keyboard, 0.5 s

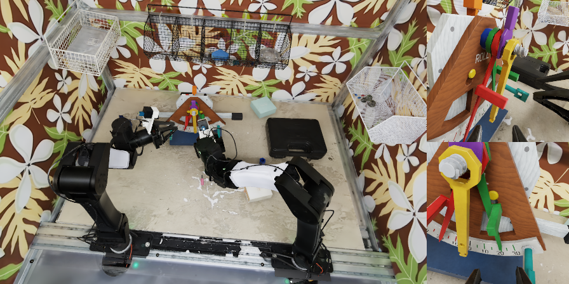R -4 715 535, -12 27 96, 97 -19 18, 32. L -133 702 554, 88 4 48, 48 -20 -86, 29. Camera 876, 2 82 57, 100 -3 0

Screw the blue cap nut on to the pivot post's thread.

R> d46 f20 s5 k14 q9 l12 z5
